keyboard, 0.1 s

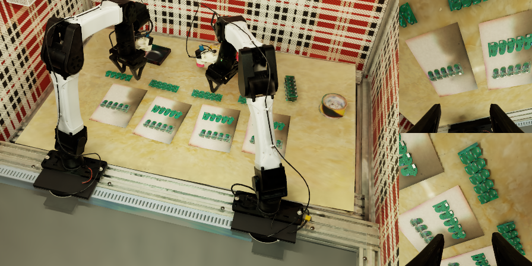R 67 963 1115, -16 99 3, 64 8 77, 58. L -233 908 1114, -1 100 0, 82 1 -57, 58. Camera 1068, 0 73 68, 100 0 0

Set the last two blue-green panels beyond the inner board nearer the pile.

R> d8 r3 s9 k1 e3 l1
